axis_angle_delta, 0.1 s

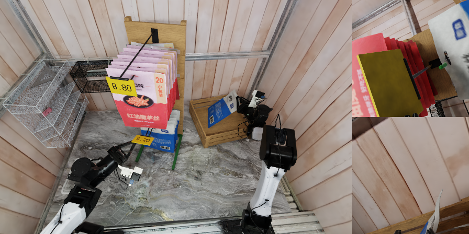R 581 -413 206, 98 19 5, 19 -87 -45, 22. L 275 134 300, 68 -73 8, 38 25 -89, 2. Camera -94 -9 858, 66 -4 -75, -8 -100 -1

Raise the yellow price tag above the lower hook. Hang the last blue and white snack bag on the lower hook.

right position: 0.1 2.1 -1.1; rotation: 0.13 0.65 0.75 2.7; gripper: 2.1
left position: 0.0 0.0 0.0; gripper: 0.2
